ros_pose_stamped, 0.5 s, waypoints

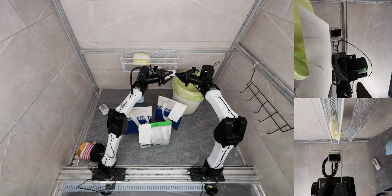R 517 -134 383, 57 82 -10, -5 -9 -99, 0. L 492 -87 397, 21 -98 8, 1 8 100, 33. Camera -122 62 887, 65 1 -76, 0 -100 -1
right_pose: {position: {x: 0.5169, y: -0.1341, z: 0.3833}, orientation: {x: -0.709, y: 0.219, z: -0.202, w: 0.639}}
right_gripper: {position: 0.0002}
left_pose: {position: {x: 0.4925, y: -0.0868, z: 0.3969}, orientation: {x: 0.674, y: 0.080, z: 0.066, w: 0.731}}
left_gripper: {position: 0.0331}

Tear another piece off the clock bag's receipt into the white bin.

right_pose: {position: {x: 0.4588, y: -0.1545, z: 0.4012}, orientation: {x: -0.724, y: 0.143, z: -0.122, w: 0.664}}
right_gripper: {position: 0.0000}
left_pose: {position: {x: 0.4952, y: -0.0856, z: 0.3959}, orientation: {x: 0.674, y: 0.094, z: 0.072, w: 0.729}}
left_gripper: {position: 0.0340}
